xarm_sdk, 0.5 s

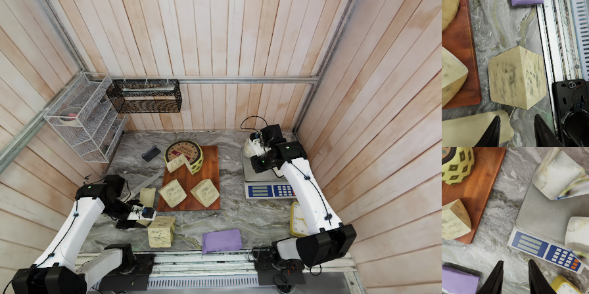R 308 -226 258, 42 17 -89, 36 -93 -1, 25. L 128 231 137, -6 -48 -88, -99 13 0, 40. Camera -114 -66 890, 63 -2 -77, -2 -100 0
right.set_servo_cartesian([308.0, -226.0, 257.6, -179.4, -27.2, 21.0])
right.set_gripper_position(227)
left.set_servo_cartesian([127.6, 230.5, 137.2, -180.0, -28.7, -97.6])
left.set_gripper_position(359)

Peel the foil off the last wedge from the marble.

right.set_servo_cartesian([307.9, -226.1, 257.5, -179.4, -27.2, 21.0])
left.set_servo_cartesian([115.7, 229.6, 100.5, -180.2, -29.2, -93.8])
left.set_gripper_position(369)
